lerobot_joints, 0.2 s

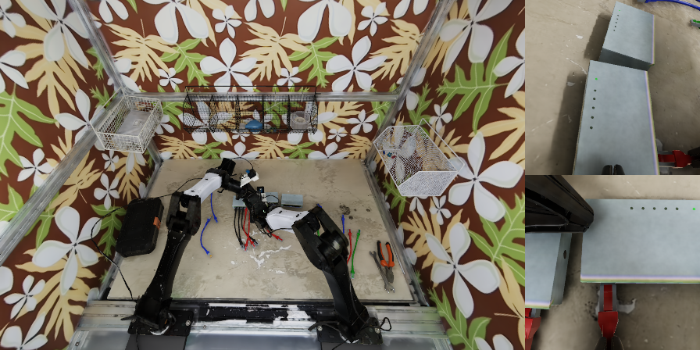R joints 41 125 79 -10 23 28, 426 -11 23, 63 6 -77, 10 -100 0, 6. L joints -15 155 132 -43 57 48, 508 19 39, -5 -86 -51, -96 -10 26, 0. Camera -97 -48 886, 65 4 -76, 4 -100 -2
{"right_j1.pos": 40.7, "right_j2.pos": 124.7, "right_j3.pos": 79.4, "right_j4.pos": -10.3, "right_j5.pos": 23.0, "right_j6.pos": 28.5, "right_grip.pos": 6, "left_j1.pos": -15.3, "left_j2.pos": 155.5, "left_j3.pos": 131.9, "left_j4.pos": -43.5, "left_j5.pos": 57.2, "left_j6.pos": 47.8, "left_grip.pos": 0}

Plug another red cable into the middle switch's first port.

{"right_j1.pos": 40.5, "right_j2.pos": 125.1, "right_j3.pos": 79.9, "right_j4.pos": -10.4, "right_j5.pos": 23.0, "right_j6.pos": 28.3, "right_grip.pos": 0, "left_j1.pos": -15.3, "left_j2.pos": 157.8, "left_j3.pos": 131.8, "left_j4.pos": -44.2, "left_j5.pos": 56.6, "left_j6.pos": 48.1, "left_grip.pos": 0}
